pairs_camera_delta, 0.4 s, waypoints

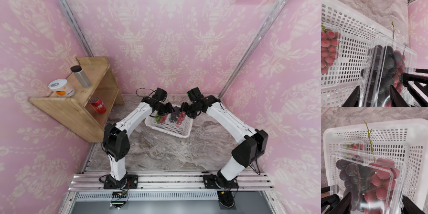R 165 41 736, -30 27 91, 87 46 15, 69. L 72 35 741, 61 27 75, 79 -29 -54, 45. Camera 798, 0 -63 -77

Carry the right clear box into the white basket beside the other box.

R: position x=-6 y=-2 z=+56 rotation rx=+2.4 ry=+4.8 rz=+2.2 grip=-1 | L: position x=+12 y=+20 z=+39 rotation rx=-3.0 ry=+10.1 rz=+5.7 grip=-1
